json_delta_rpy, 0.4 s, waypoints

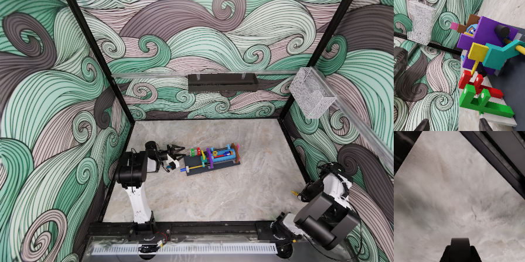R 124 -445 87, -2 2 -100, -66 75 3, 16. L 384 154 116, 23 -97 -4, -33 -4 -94, 48. Camera -114 61 905, 64 1 -77, -1 -100 -2

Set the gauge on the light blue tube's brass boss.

{"right": {"position": {"x": 41.1, "y": 39.5, "z": 37.7}, "rotation": {"roll": 4.6, "pitch": -6.5, "yaw": 17.0}, "grip": 0.00}, "left": {"position": {"x": -3.2, "y": -4.4, "z": -1.1}, "rotation": {"roll": -0.9, "pitch": 22.1, "yaw": 3.2}}}
